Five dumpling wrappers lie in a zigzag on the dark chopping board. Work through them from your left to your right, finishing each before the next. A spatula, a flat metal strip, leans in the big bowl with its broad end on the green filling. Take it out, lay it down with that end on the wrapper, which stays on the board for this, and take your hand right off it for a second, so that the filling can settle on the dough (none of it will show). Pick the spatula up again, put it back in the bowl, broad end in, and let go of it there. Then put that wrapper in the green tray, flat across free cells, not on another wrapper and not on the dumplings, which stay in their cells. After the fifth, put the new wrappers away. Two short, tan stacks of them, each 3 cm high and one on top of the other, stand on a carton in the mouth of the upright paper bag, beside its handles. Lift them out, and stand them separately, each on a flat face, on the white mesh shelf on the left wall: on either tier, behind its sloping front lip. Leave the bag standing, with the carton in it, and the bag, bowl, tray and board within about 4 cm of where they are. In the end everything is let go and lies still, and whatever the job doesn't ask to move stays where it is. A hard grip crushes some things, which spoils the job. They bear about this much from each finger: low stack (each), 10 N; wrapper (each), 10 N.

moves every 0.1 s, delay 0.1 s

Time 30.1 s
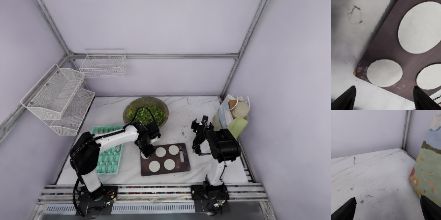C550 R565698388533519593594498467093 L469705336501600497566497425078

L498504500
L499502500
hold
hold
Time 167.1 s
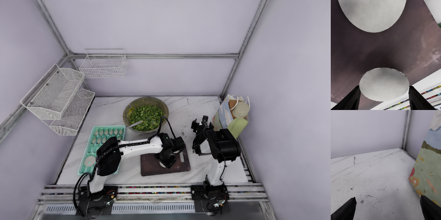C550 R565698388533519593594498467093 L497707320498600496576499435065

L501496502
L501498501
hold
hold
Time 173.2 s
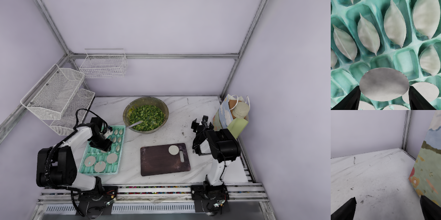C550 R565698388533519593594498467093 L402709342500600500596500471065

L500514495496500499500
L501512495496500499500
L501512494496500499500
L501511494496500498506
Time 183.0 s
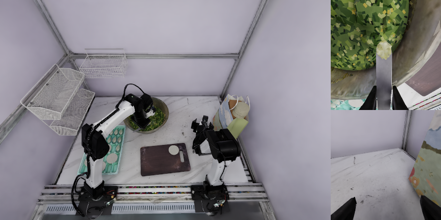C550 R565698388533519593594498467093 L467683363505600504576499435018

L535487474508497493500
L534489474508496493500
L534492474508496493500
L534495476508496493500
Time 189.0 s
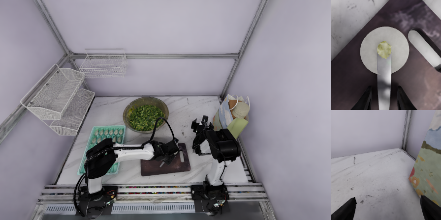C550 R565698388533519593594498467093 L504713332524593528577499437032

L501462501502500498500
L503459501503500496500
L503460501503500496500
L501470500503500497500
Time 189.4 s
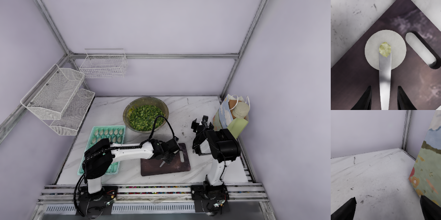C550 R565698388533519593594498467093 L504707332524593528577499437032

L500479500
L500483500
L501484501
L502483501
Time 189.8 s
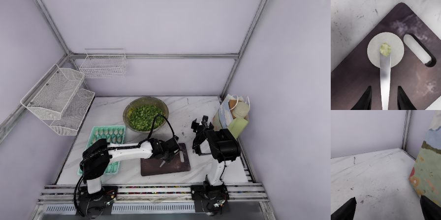C550 R565698388533519593594498467093 L503706332524593529577500437032

L502483501
L502484501502500497500
L503487501
L502494500
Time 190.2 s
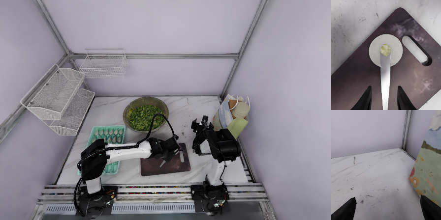C550 R565698388533519593594498467093 L504702332526592530577499437032

hold
L500503500
L499503500
L500503500
L500503500
L500503500
L500502500
L500502500
L500502500
L500502500
L500502500
L500502500
L500502500
L500502500
L500502500
L501513502
L501523503
L502534504
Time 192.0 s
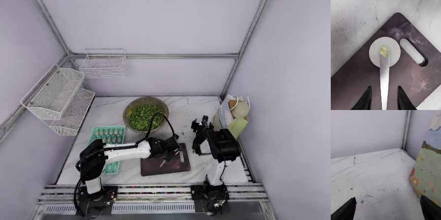C550 R565698388533519593594497467093 L505703332527591531577498437032

L500540503
L500533503
L502524503
L502512503
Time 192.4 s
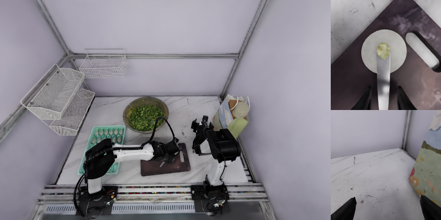C550 R565698388533519593594497467093 L504713332525592530577499437032

L501507503
L499507502
L497508501
L496508501
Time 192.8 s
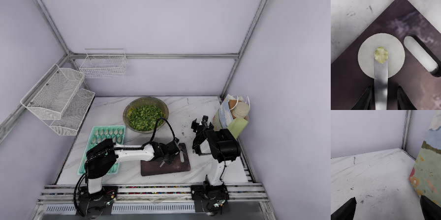C550 R565698388533519593594497467093 L506713332527591531577498437032

L496507501
L495507500499501502495
L495507500499501502495
L495507499498501502495
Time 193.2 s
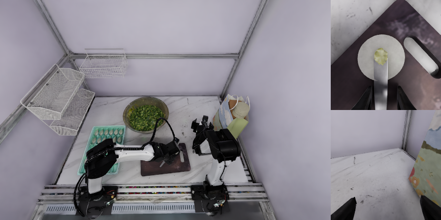C550 R565698388533519593594497467093 L506713333528591532577498437029

L495507498498501502495
L495507498498501502495
L496507497498501502495
L496507496498501502495
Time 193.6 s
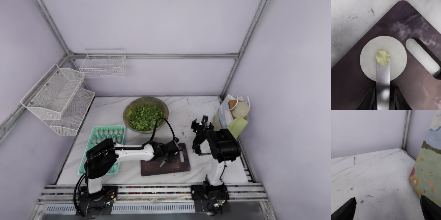C550 R565698388533519593594497467093 L506713334528591532577499436023

L496507496497501502495
L496507495497501502495
L496506495497501502495
L496506495497500502495
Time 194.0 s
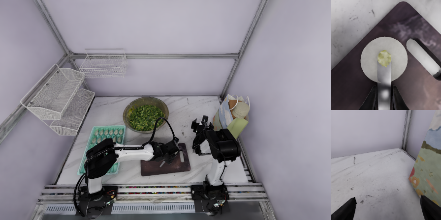C550 R565698388533519593594497467093 L506713334528590532577499436019

L497506495497500502495
L496499495497501502507
L496491495497500502500
L496484495498500502500
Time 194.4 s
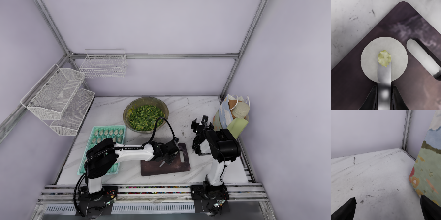C550 R565698388533519593594497467093 L506713334528590532577499436019

L496477496498500502500
L498475496
L500472497
L503472500
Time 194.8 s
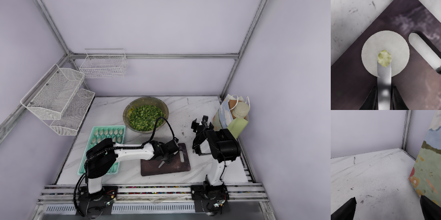C550 R565698388533519593594497467093 L503713332523593528577500436019

L506472501502500497500
L508472503503500495500
L509472503503500495500
L510472504503500494500
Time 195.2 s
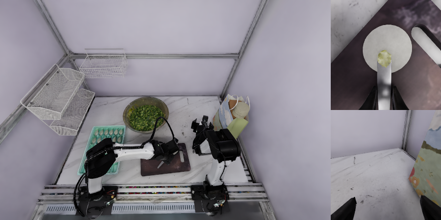C550 R565698388533519593594497467093 L502713332521594527577501436019

L510472504503500494500
L511474504504500494500
L510478504504500494500
L507486503503500496500
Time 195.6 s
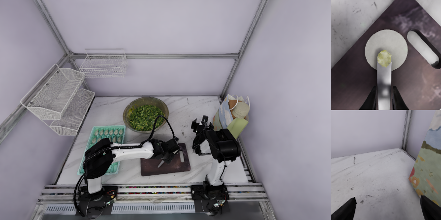C550 R565698388533519593594497467093 L504708332525593528577499436019

L503495503
L501500502
L501501502
L501501502
L501501502
L501501502
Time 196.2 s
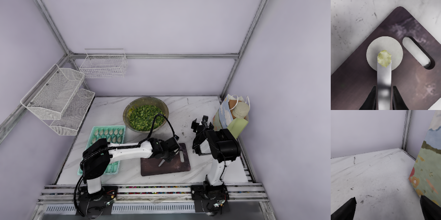C550 R565698388533519593594497467093 L504706333526592529577499436019

L501501502
hold
hold
hold
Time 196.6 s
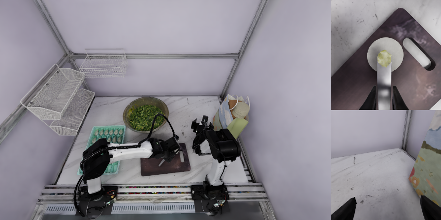C550 R565698388533519593594497467093 L505706333526592530577499436019

hold
hold
L497493502499500501500
L494483504498500502500
L489467507496500503500
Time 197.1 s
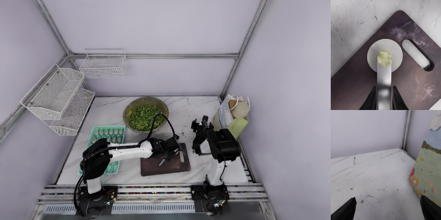C550 R565698388533519593594497467093 L505704334527591530577499436019

L482457509494500505500
L470450513491501507500
L462447513489502508500
L451454516488503509500
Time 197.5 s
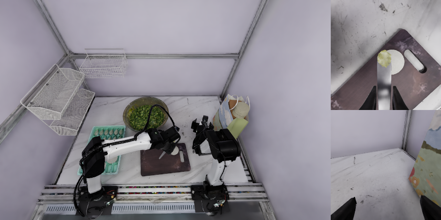C550 R565698388533519593594497467093 L503688342525592529579499438019

L444462517488504510500
L443477515488505510500
L448487512489505508500
L455494509489506507500
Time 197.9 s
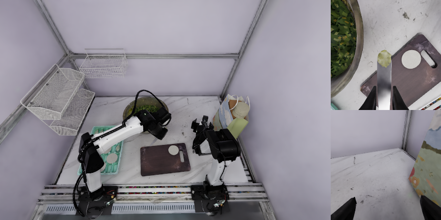C550 R565698388533519593594497467093 L488677354518595524580500440019

L459497509490506505500
L462498513491506503500
L463502515491505503500
L464505515491505503500
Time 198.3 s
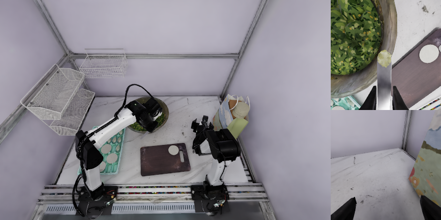C550 R565698388533519593594497467093 L475675362515597520579501439019

L466507516491505503500
L467510516490505503500
L467513516490505503500
L467516516490505503500
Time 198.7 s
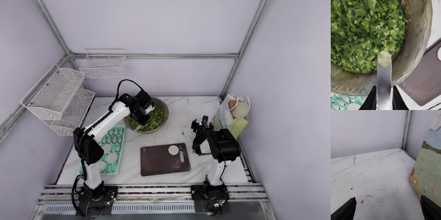C550 R565698388533519593594497467093 L464675372512598518579502439019

L468518515490505503500
L473524511487505505500
L478528507485505506500
L483529502484504506500
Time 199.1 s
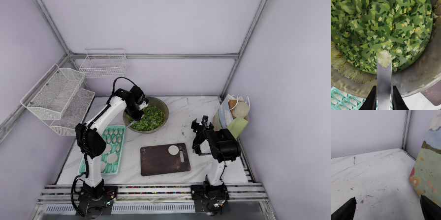C550 R565698388533519593594497467093 L454679380507599513578503438019

L488524495486503505500
L491521491487502505500
L493518489488502504500
L494518490488502504500
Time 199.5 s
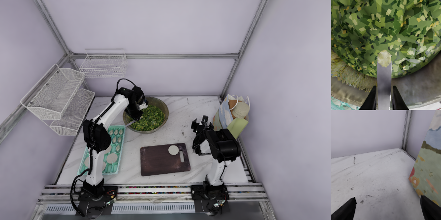C550 R565698388533519593594497467093 L452685382503600505577501436019

L493519490488501505500
L492518489489500505500
L492516489490500504500
L493515488490500504500
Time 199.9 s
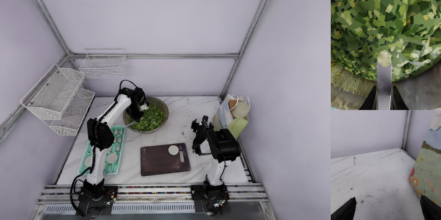C550 R565698388533519593594497467093 L452689383500600501576501436019

L493516489490500504500
L494514489491500503500
L494512489492500503500
L495508489493500502500
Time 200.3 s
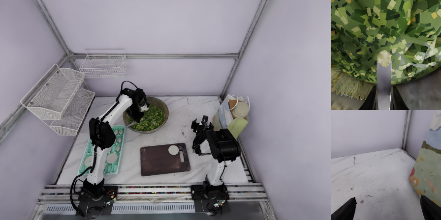C550 R565698388533519593594497467093 L451691383498600499576501435019

L495508488493500502500
L495508488493500502500
L495508488492500502528
L495508489493500501528
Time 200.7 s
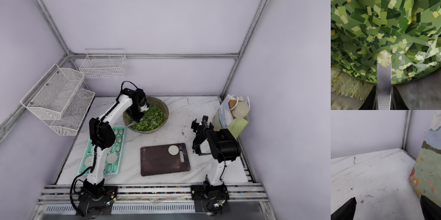C550 R565698388533519593594497467093 L451691382497600498576501435029

L496507491494500501517
L498505494496500500500
L500503496
L501503498
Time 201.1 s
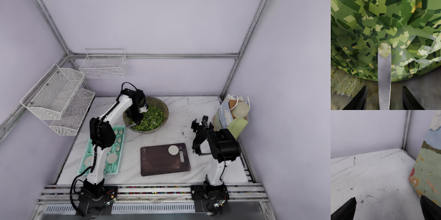C550 R565698388533519593594497467093 L449692381496600494576499435045

L501502499
L502501499
hold
hold
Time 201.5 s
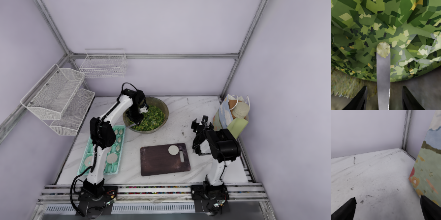C550 R565698388533519593594497467093 L450693380496600493576499435045

hold
L501490501503500497500
L501479501506500495500
L508465498512500491500
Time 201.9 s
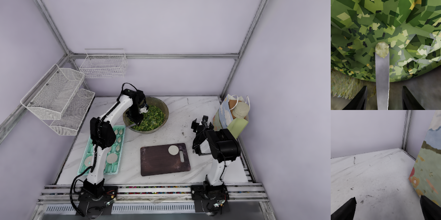C550 R565698388533519593594497467093 L450694380496600491576497435045

L515449497519499486500
L527449491518499488508
L538457490514499491508
L547474486509500495505
